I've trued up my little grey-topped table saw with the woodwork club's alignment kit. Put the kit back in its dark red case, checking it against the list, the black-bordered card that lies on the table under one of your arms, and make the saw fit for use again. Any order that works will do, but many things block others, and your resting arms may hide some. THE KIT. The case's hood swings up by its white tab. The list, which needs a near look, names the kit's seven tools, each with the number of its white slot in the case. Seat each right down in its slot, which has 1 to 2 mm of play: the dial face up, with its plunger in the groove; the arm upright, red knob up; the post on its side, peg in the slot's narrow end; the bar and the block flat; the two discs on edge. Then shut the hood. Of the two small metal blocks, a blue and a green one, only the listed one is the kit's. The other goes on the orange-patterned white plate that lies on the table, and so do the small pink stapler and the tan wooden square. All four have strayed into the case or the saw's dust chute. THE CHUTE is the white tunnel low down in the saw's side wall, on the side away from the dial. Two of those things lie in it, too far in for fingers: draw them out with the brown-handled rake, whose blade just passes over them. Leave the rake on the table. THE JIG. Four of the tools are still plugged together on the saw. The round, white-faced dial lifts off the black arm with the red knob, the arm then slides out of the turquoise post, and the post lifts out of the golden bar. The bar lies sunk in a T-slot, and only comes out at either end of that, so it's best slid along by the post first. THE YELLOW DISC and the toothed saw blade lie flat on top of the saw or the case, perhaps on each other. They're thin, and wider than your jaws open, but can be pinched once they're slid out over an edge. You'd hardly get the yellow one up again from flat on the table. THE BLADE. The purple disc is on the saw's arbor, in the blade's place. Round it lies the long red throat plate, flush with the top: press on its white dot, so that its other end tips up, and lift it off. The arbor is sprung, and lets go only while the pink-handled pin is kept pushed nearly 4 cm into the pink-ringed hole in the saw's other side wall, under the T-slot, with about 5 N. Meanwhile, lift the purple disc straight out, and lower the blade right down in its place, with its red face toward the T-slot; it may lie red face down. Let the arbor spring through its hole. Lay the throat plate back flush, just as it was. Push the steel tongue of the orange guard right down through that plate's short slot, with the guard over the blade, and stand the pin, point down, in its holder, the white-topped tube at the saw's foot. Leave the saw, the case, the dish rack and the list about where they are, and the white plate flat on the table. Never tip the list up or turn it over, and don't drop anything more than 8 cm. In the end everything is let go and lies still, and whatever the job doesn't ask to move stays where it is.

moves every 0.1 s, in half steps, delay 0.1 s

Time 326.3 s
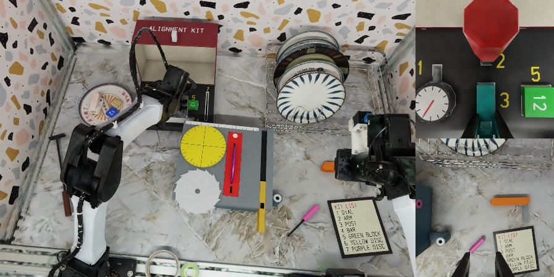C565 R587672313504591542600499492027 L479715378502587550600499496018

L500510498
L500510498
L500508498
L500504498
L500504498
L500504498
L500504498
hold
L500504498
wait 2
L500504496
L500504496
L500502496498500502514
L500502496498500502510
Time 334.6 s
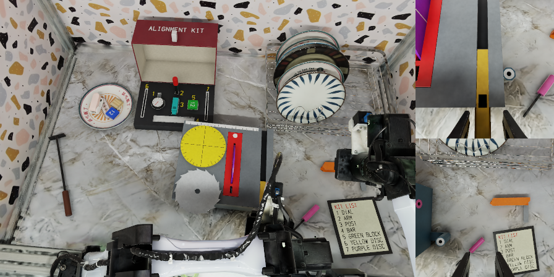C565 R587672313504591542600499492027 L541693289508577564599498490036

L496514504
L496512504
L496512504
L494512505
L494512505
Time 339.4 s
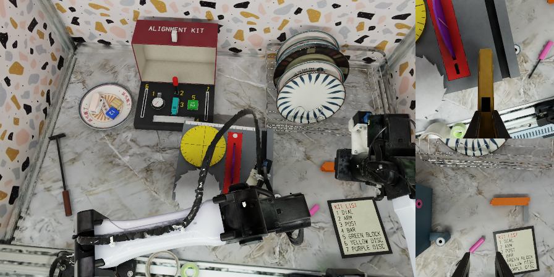C565 R587672313504591542600499492027 L528675291516593534594497465014

L472410587502576478490
L478416590508578475490
L481426594516580474490
L483430598524580472490
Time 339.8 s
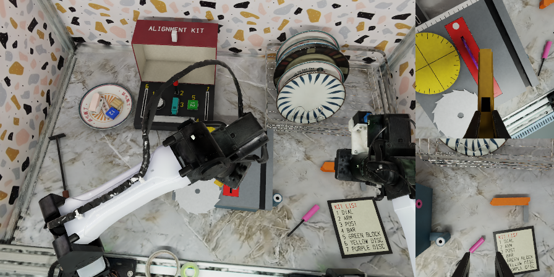C565 R587672313504591542600499492027 L517667311527593523581491443014

L481442598530580473490
L483450600534580473490
L481468602536582475490
L482488608536580477490
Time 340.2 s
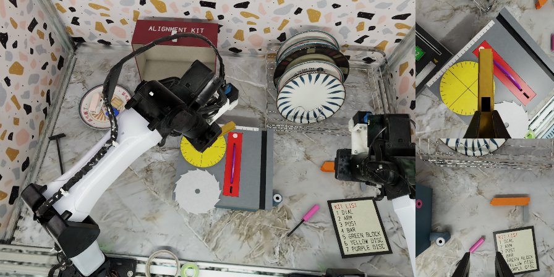C565 R587672313504591542600499492027 L506665330538590520561491421014

L478516612536578479490
L476530613534576479490
L475540601532570479490
L476546589530564477490
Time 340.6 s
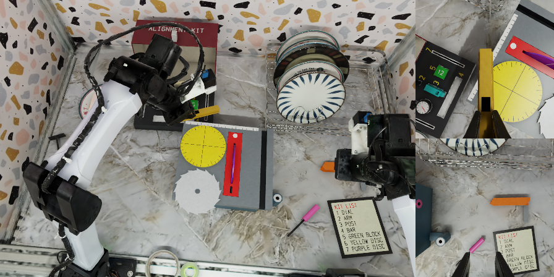C565 R587672313504591542600499492027 L494673348547587515536496407014

L481550576528558475490
L484554566526556476490
L485570556522550476490
L484582548516546476490
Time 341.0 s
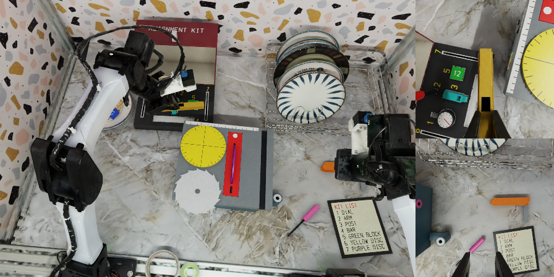C565 R587672313504591542600499492027 L483686361553584510515502401014

L489580535512538477490
L495572529510532477490
L504564518508526477490
L511558513504522478490
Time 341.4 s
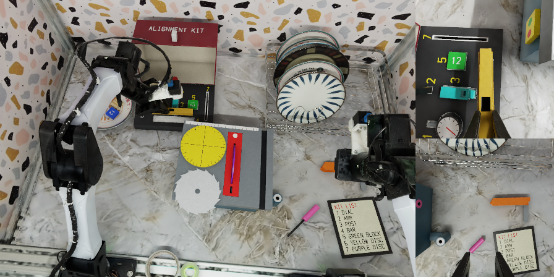C565 R587672313504591542600499492027 L475703367557582503502503400014

L516546505500514480490
L520536498494508482490
L526514496497506484490
L530496499499506484490
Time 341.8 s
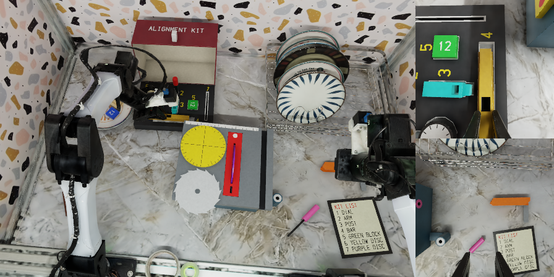C565 R587672313504591542600499492027 L472713368559581499497501400014

L530492499501504484490
L530492499499504484490
L530490499499504484490
L530490499499504484490
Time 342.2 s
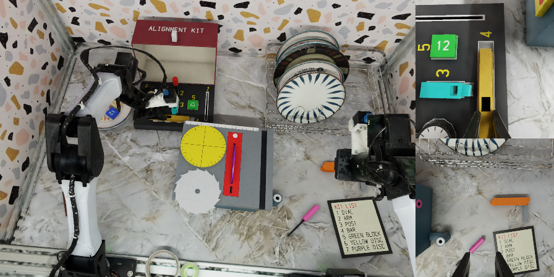C565 R587672313504591542600499492027 L472713367559581499496501400014

L528488499499504486490
L524486502501502490490
L516486503501502492490
L510488503
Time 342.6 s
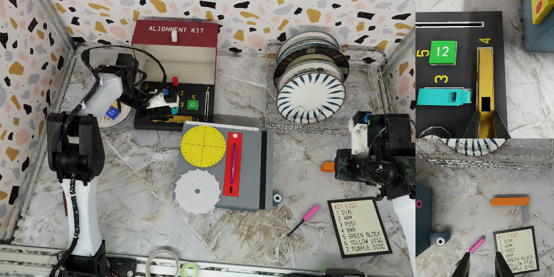C565 R587672313504591542600499492027 L474713367563578498496500400014

L506490503
L502496500
hold
L500504496
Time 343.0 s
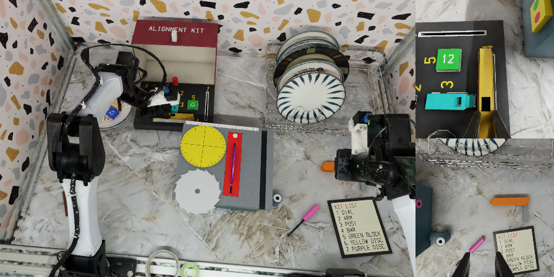C565 R587672313504591542600499492027 L476711368565576498496502400014

L498504496
L498504496
L498504496
L498504496
L498502498
L498504498
L498504498
L500504498
L502506496
L502506496
L501506494
L500506496
L498506496
L498504498
L498504498
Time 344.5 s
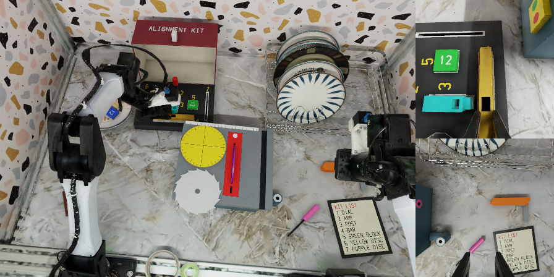C565 R587672313504591541600499492027 L476712367565576498495501400014

hold
hold
hold
hold
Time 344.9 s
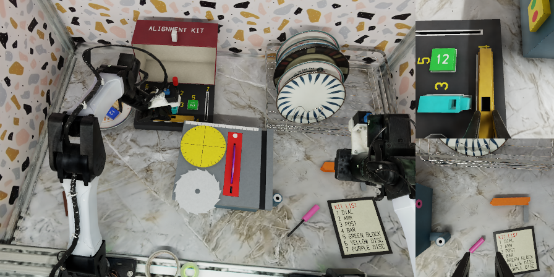C565 R587672313504591541600499492027 L476713367565576497495500400014

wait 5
L496500500
hold
hold
hold
hold
L500498502
L500500504
L500500504
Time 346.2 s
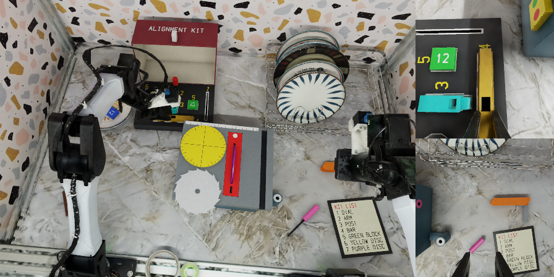C565 R587672313504591541600499492027 L476713367564576497495501400014

L500500504
L500500504
L500498504
L500498504
L500498504
L500498504
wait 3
L500504498
L500506498
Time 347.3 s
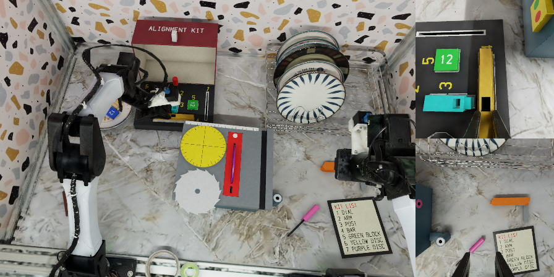C565 R587672313504591541600499492027 L476712368565576498495502400014

L500504498
L500508498
L502510498
L502512498496500500490
L500514496
L500516496
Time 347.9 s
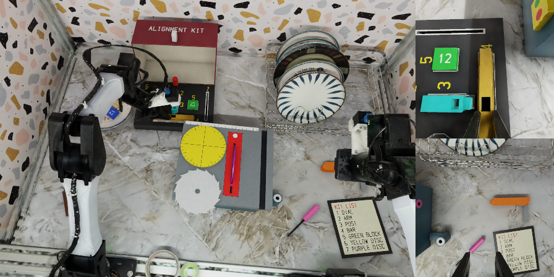C565 R587672313504591541600499492027 L476713368564576498495501400014

L500514496496500500490
L500514496
L500516496
L500514498
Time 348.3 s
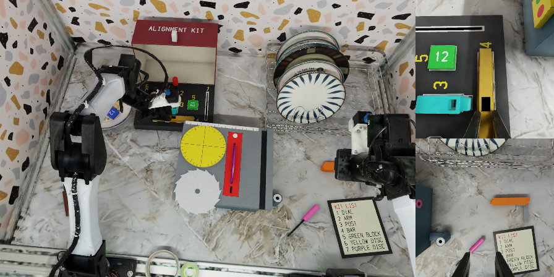C565 R587672313504591541600499492027 L476715367564576496495499400014

L500510498
L500506498
L500506498
L500506498
L500506498
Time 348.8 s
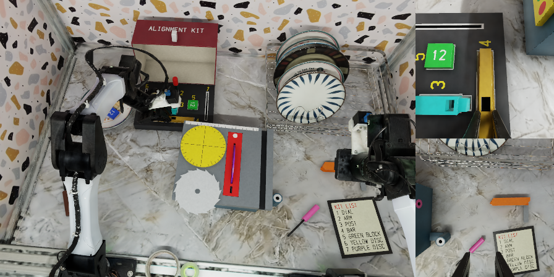C565 R587672313504591541600499492027 L476715367564576496495499400014

L500506498
L500506498
L500504498
L500504498
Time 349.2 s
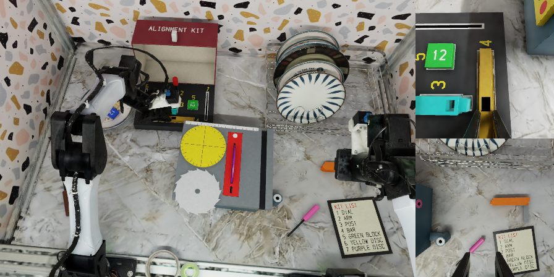C565 R587672313504591541600499492027 L476716368564576496495499400014

L500504498
L500504498
L498504496
L500504498498500502514
L498504498498500502510
L500502498498500502508
L498502500
hold
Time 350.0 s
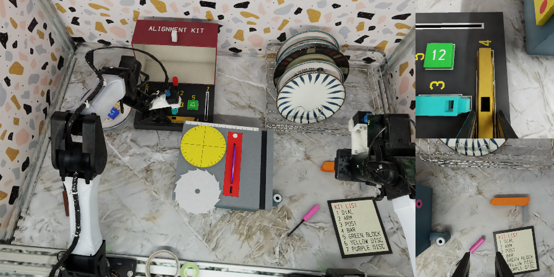C565 R587672313504591541600499492027 L476716367565576496495499400024

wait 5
L489482493494500503500
L482466482488498503500
L477442486487488507500
L475422494487478509500
L490390503486456517500
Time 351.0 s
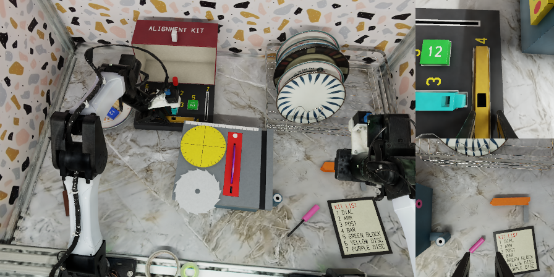C565 R587672313504591541600499492027 L475714366561579493497494400024

L506362503486436525500
L536346495490426527476
L561338486496424524476
L574356473496422520492
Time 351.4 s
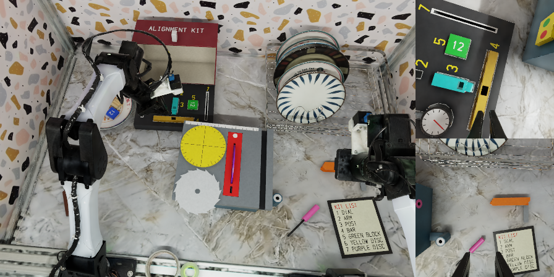C565 R587672313504591541600499492027 L476702366550587500524487404004

L572380469495418516500
L565402464495414512500
L563410460497412510500
L564414456503412508500
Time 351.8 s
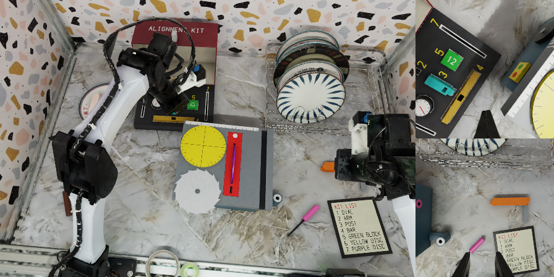C565 R587672313504591541600499492027 L490690360536593510556487418000

L566416454508412503500
L566426450512412501500
L566432448516412499500
L567448444518418496500
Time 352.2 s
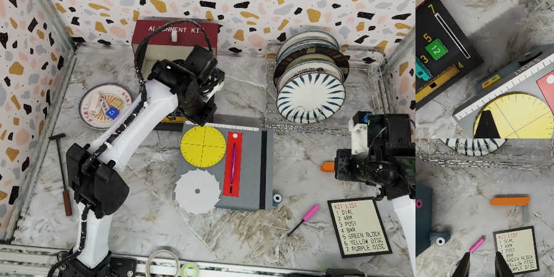C565 R587672313504591541600499492027 L504685350522596519582493443000

L569460441520422494500
L561476444521438492500
L553492447520452494500
L531504463512472497500
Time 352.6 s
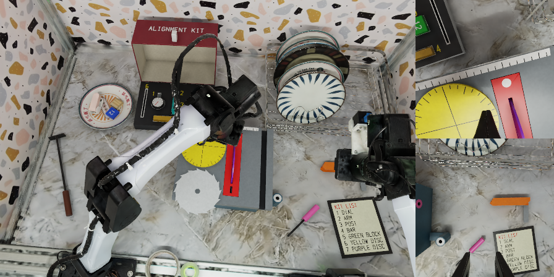C565 R587672313504591541600499492027 L517687336511596528594499467000

L518502480510486495500
L506492501509492493500
L501486508509494493500
L505472510511496491500
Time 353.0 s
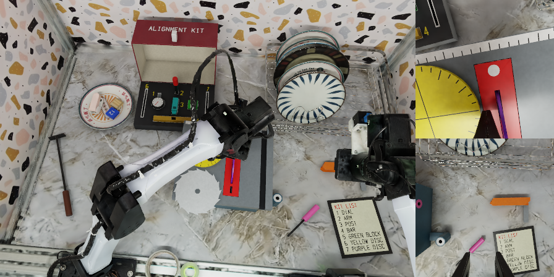C565 R587672313504591541600499492027 L520691331506596528596502473000

L505472510509498491500
L503472510509498491500
L503472510509498491500
L503472508509498493500
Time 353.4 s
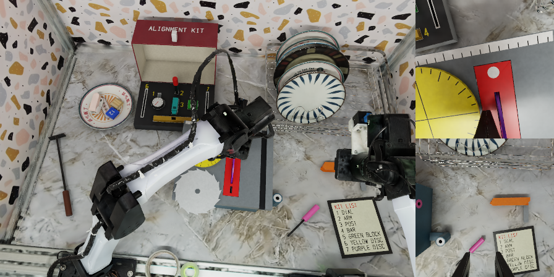C565 R587672313504591541600499492027 L520691331506595529596502473000

L500474504507498493500
L500478502506498495500
L500486500
hold
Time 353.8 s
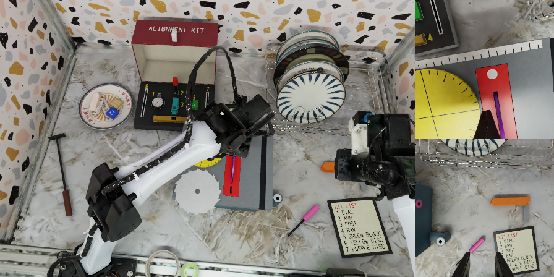C565 R587672313504591541600499492027 L520688332509594533597500474000

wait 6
L506510503500500498500
L512518505502500496500
L514526505
L512534503
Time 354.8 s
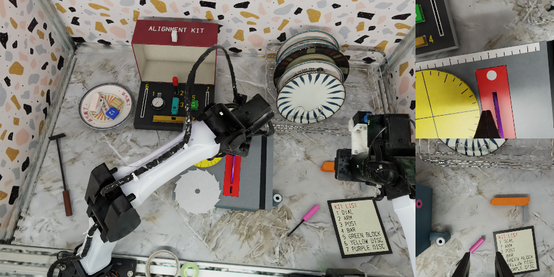C565 R587672313504591541600499492027 L521688333510594533597499475000

L504534500498502500500
L500532496498502502500
L500526496
L500516496
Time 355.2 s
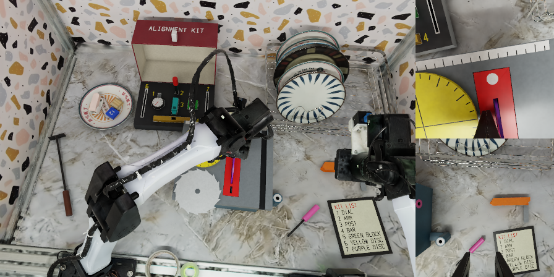C565 R587672313504591541600499492027 L521692333509594533597500475000

L502508500
L502506498
L502506498
L502506498
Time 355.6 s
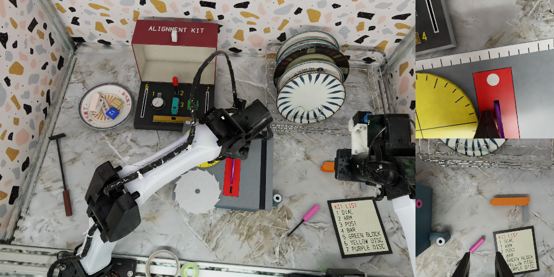C565 R587672313504591541600499492027 L521693333509594533597500475000

L502504498
L500504498
L500504498
L502504498
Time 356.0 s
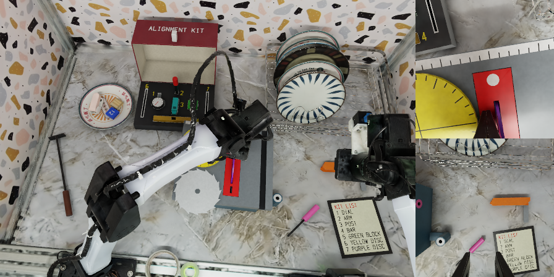C565 R587672313504591541600499492027 L521693333509594533597499475000

L502504498
L500504498
L500504498
L500504498
L500504498
L500504498
L494504501
L486502503500502500500
L476502504
L470502503
